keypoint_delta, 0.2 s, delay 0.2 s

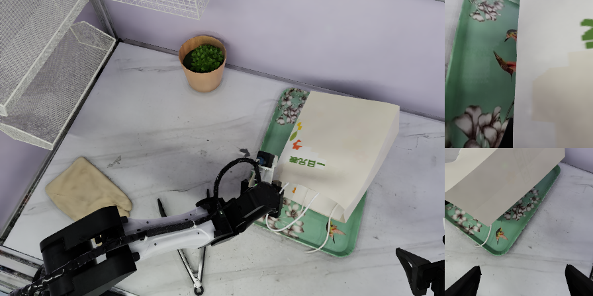R 376 574 46, -16 73 67, 97 1 23, 92. L 138 723 211, 59 57 56, 80 -40 -44, 2. Camera 789, 0 92 40, 100 0 0

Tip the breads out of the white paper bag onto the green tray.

R500500500 L510499500486459544493451541
